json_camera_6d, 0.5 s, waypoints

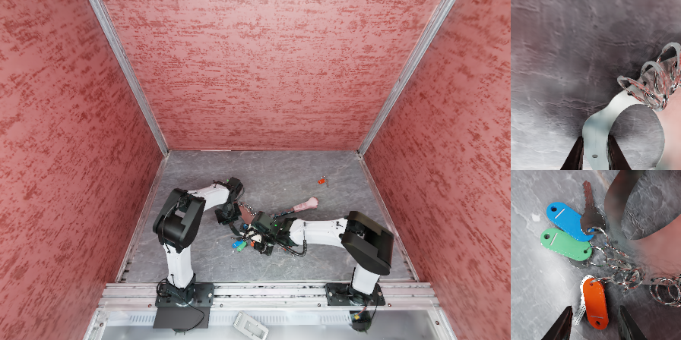R 11 306 855, -40 46 79, 34 -73 59, 39. L -114 236 929, 2 66 75, 92 -30 25, 20. Camera 883, 1 -63 -77
{"right": {"position": [0.011, 0.306, 0.855], "rotation": [-0.851, -0.508, -0.134, 0.341, -0.728, 0.595], "gripper": 0.039}, "left": {"position": [-0.114, 0.236, 0.929], "rotation": [-0.392, -0.687, 0.613, 0.920, -0.303, 0.248], "gripper": 0.020}}

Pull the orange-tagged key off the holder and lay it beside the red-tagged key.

{"right": {"position": [0.016, 0.323, 0.868], "rotation": [-0.864, -0.486, -0.129, 0.322, -0.732, 0.600], "gripper": 0.040}, "left": {"position": [-0.122, 0.235, 0.936], "rotation": [-0.410, -0.700, 0.585, 0.912, -0.301, 0.279], "gripper": 0.000}}
